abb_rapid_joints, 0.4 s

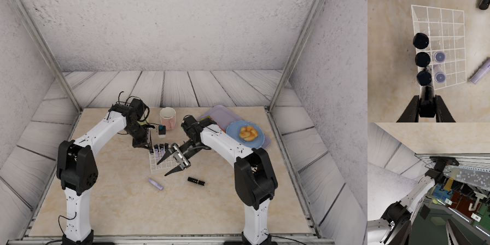R joints 31 110 92 -70 -69 64, 237 16 211, -46 81 -36, -69 -58 -43, 45. L joints -21 121 109 -68 17 62, 402 100 121, 5 -33 -94, -100 -9 -2, 19. Camera -129 -57 884, 66 0 -75, 0 -100 0
T_ROB_R: MoveAbsJ [30.8,110.3,91.7,-69.7,-68.9,64.2], vmax, fine, tool0;
T_ROB_R: g_MoveTo 45.3;
T_ROB_L: MoveAbsJ [-20.9,121.4,109.4,-68.3,17.3,62.2], vmax, fine, tool0;
T_ROB_L: g_MoveTo 19.5;

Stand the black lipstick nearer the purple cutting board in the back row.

T_ROB_R: g_MoveTo 46.0;
T_ROB_L: MoveAbsJ [-20.9,123.0,109.2,-66.8,17.2,58.4], vmax, fine, tool0;
T_ROB_L: g_MoveTo 6.4;
